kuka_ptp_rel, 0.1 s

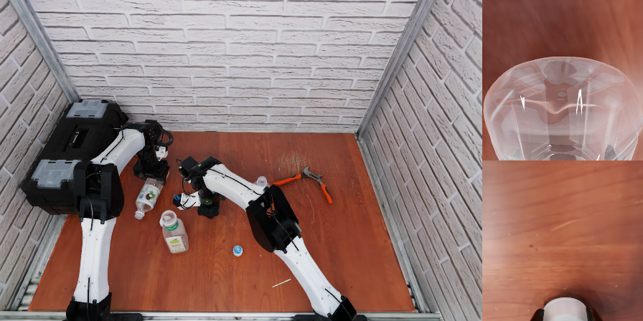R joints 46 144 127 -71 1 -44, 348 43 20, 1 0 -100, 100 -1 1, 29. L joints -6 141 124 -75 -1 6, 465 252 35, -5 1 -100, -21 -98 0, 60. Camera -113 -48 891, 62 -1 -78, 0 -100 2

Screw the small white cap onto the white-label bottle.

R: PTP_REL {A1 -0.13, A2 -0.44, A3 2.90, A4 -3.14, A5 -0.09, A6 -0.75}
R: GRIP(21.6)
L: PTP_REL {A1 -0.03, A2 -0.50, A3 1.24, A4 -1.26, A5 1.61, A6 -1.66}
L: GRIP(53.0)
